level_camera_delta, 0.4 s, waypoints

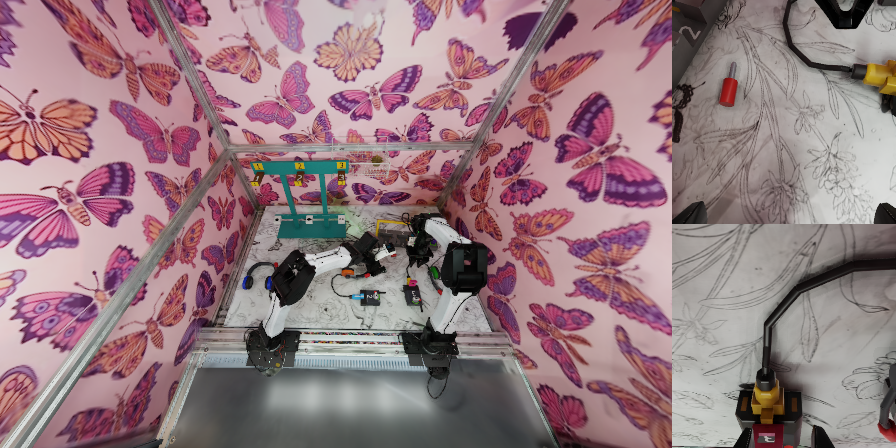R 339 792 396, -3 96 -29, 100 2 -4, 29. L 189 786 406, 68 72 15, 21 0 -98, 85. Camera 872, -2 78 63, 100 2 0

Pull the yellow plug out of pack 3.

R493509475488499498501 L525504501501507496501
